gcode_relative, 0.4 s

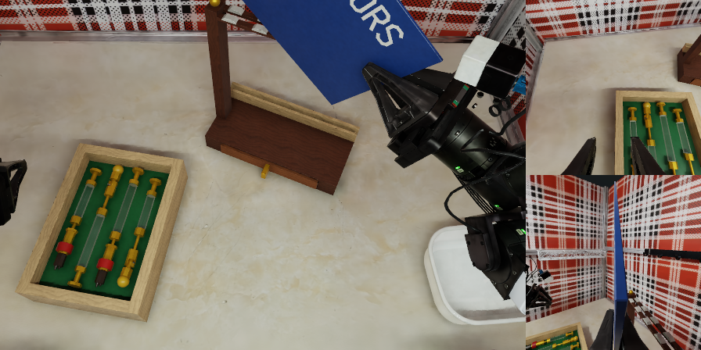R 301 -136 407, 58 76 29, 79 -62 3, 3. L 299 333 214, 80 -13 -58, -16 -99 0, 30. Camera -6 0 755, 47 -4 -88, -2 -100 3

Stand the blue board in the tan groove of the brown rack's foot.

T1 G91 G1 X25.2 Y-33.5 Z22.2 A-0.5 B2.2 C-6.0 S0.0
T2 G91 G1 X0.0 Y-0.3 Z-0.3 A-0.2 B0.1 C-0.1 S29.7
